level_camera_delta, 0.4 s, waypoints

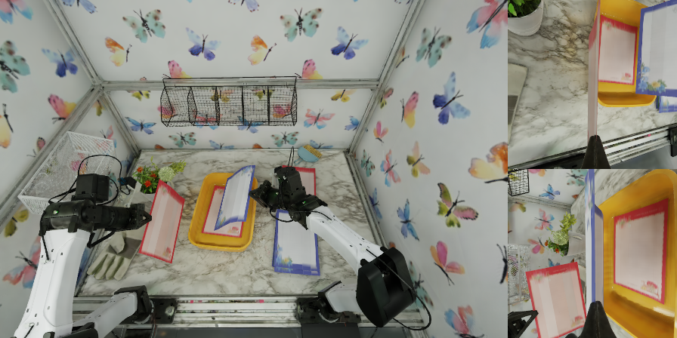R -10 672 440, -73 49 47, 53 85 -7, 2. L -330 631 327, 33 85 42, 94 -34 -6, 1. Camera 901, -1 77 63, 100 1 0

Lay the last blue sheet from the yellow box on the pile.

R563504470498501502498 L502500502500500499499
